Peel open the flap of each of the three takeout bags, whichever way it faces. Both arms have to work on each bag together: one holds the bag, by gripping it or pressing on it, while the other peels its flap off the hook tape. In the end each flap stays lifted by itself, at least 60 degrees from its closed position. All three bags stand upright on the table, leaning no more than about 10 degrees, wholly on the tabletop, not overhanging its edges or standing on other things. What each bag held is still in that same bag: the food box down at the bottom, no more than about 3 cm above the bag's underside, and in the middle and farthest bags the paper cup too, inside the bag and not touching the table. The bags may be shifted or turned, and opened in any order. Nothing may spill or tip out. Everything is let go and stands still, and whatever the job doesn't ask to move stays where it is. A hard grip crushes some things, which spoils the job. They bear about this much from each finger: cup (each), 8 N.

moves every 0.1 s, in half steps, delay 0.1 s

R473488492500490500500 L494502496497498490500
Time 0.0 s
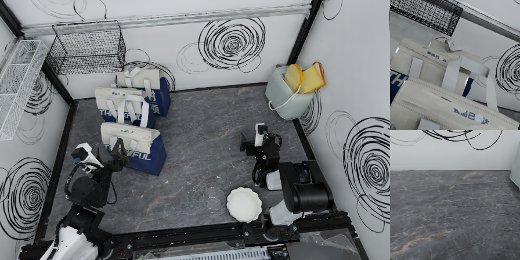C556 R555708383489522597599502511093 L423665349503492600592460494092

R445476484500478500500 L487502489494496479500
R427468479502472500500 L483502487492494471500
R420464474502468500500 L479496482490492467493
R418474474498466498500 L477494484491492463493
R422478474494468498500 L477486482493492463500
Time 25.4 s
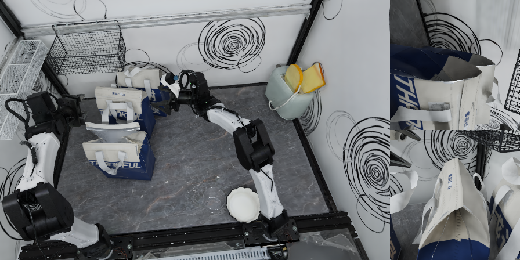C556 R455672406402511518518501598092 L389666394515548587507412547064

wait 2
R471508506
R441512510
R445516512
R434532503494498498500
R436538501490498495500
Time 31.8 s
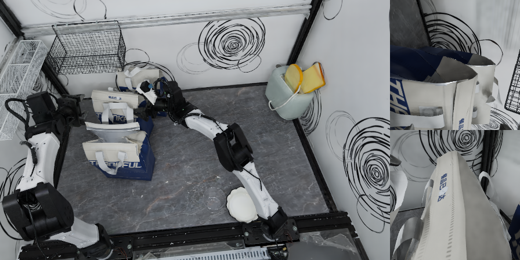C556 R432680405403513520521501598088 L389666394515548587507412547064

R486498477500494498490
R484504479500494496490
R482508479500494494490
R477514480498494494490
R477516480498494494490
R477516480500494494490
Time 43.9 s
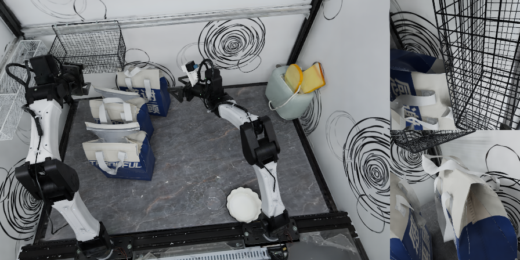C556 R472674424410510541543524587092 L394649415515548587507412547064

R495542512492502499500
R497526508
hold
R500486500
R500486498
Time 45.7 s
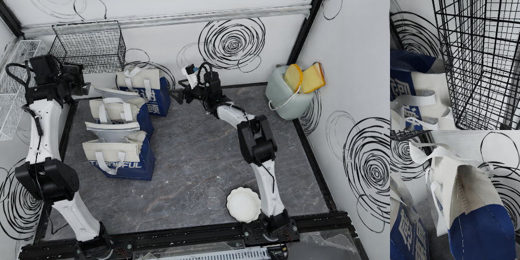C556 R472680426410512542544527586092 L394649415515548587507412547064

hold
hold
R479500506500502500460
R459504515500504500460
R442510526500506500473
R428536527496504498493
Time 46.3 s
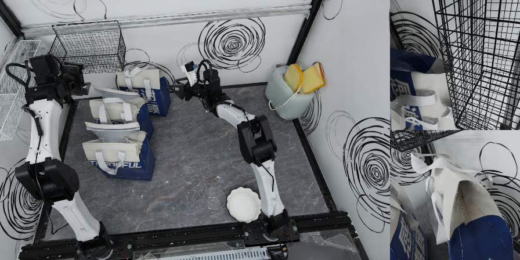C556 R470674427411509544545524586052 L394649415515548587507412547064

R428574527486504495500
R442594530480506493500
R460590527480506493500
R468574526484506493500
R472562522486504495500
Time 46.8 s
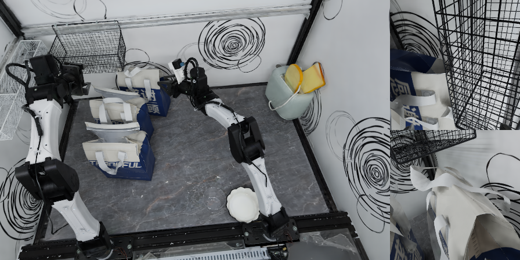C556 R459674431411507545545523586047 L394649415515548587507412547064

R473558518488504495500
R471564514486502495500
R477570510486500493500
R477572510486500493500
R477572512486500493500
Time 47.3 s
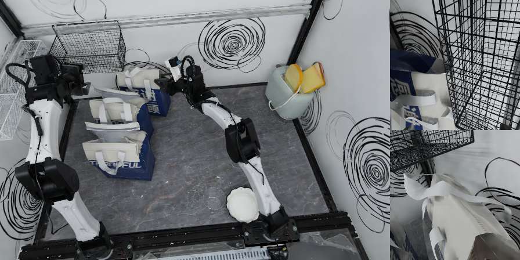C556 R455673433412507546546523586047 L394649415515548587507412547064

R475570512486500495500
R475568510486500495500
R479570506486500493494
R484570505486500493494
R488568505488500495500
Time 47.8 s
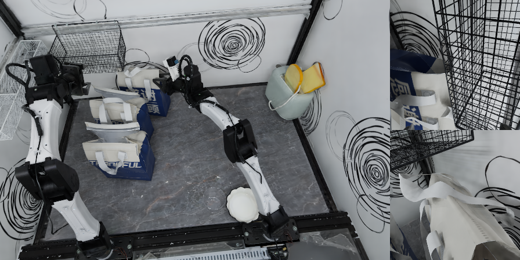C556 R453674435412508546547524585043 L394649415515548587507412547064

R488566505488500495500
R488566505488500495500
R488566505488500495500
R490560503490500495460
R494540502492500497460
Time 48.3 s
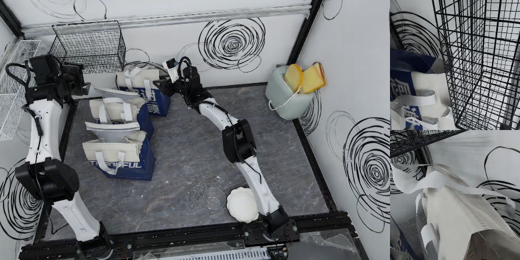C556 R452679435412510546547525585030 L394649415515548587507412547064

R498512498498500498482
R502508500498500498490
R502508500498500498490
R502508500498500498490
R502508500
R502508500
R502508500
R502508500
R502508500
R502508500
R502508500
R502508500
R502508500
R502508500
R502508500
R502506500
R500506500
R500506500
R500506500
R500506500
R500506500
R500506500
R502506500
R500506500
R500506500
R504490500 L510488477
R510476501 L521474455
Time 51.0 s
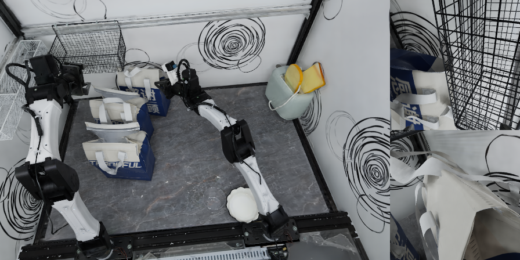C556 R452681435412511545547526585012 L394649415515548586507412547064

R514460497 L533464436
R516446495 L542450425
R545446487500502502490 L543460429503502508500
R571446483502504502490 L539480439501504518500
R578448482504506504490 L529502456499504520500
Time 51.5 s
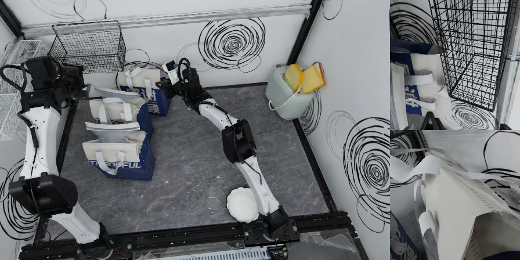C556 R454681434412515546548527583011 L400641404515545588509411544064

R585450486506506506490 L527512466498504526500
R583448484512504507490 L527514466500506530500
R577448484512506507490 L526506468504506530500
R578448476512508507490 L529494466507508535500
R579446468512512507490 L529490464511508537500
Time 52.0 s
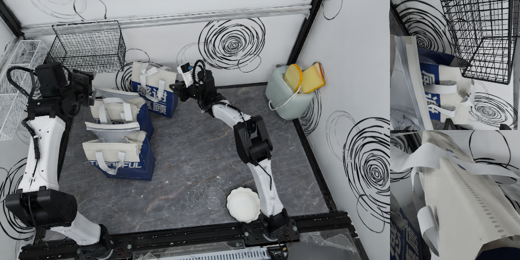C556 R468681430414517548551529581011 L407643398513548587522413545064

R566444469512510507490 L524490470510506533500
R559442460512520507490 L524492470510506533506
R554438450516530507490 L524492472509506535506
R548436451516532507490 L520498473508504533500
R544430449517536509490 L522498472507506535500
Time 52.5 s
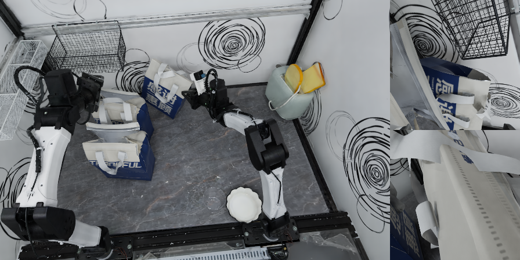C556 R483683420421520558561530574011 L415642391510545589542417538069

R536428445519538509490 L520496471507504535500
R533428440519536509490 L520496471507504535500
R533426436519540509490 L524496468509506537505
R533426436519544509490 L527496466509506539505
R528426450519538511490 L520498471508504533500
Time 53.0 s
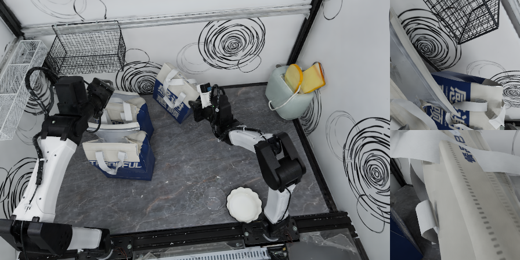C556 R490683406436522574576527559011 L421642385507543590559426531073

R526426450517542511491 L522496470509504537500
R526426448515548513491 L525498466509504541500
R521426439513556513491 L533500460509508545506
R516426441511560513491 L535496458511508547506
R514428449511562513491 L529496458512506549506
